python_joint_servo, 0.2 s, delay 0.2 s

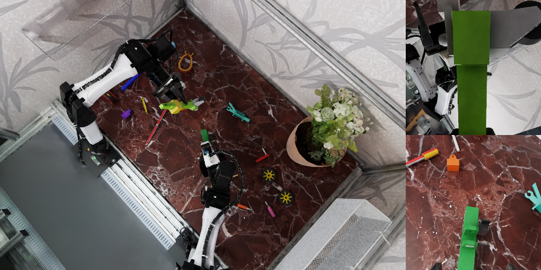R joints 28 81 45 -4 -25 -28, 309 -59 144, 43 70 -57, 89 -43 14, 48. L joints -6 104 103 -76 74 -72, 336 107 312, -5 -96 -27, 85 -18 49, 18. Camera 179 -152 1166, 15 15 -98, 71 -70 0
right.servo_j([0.493, 1.408, 0.794, -0.064, -0.436, -0.495])
right.gripper.move(0.048)
left.servo_j([-0.106, 1.815, 1.798, -1.334, 1.284, -1.264])
left.gripper.move(0.018)

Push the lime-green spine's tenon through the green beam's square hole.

right.servo_j([0.527, 1.542, 0.935, -0.346, -0.309, -0.453])
left.servo_j([-0.105, 1.807, 1.802, -1.337, 1.285, -1.264])
left.gripper.move(0.000)
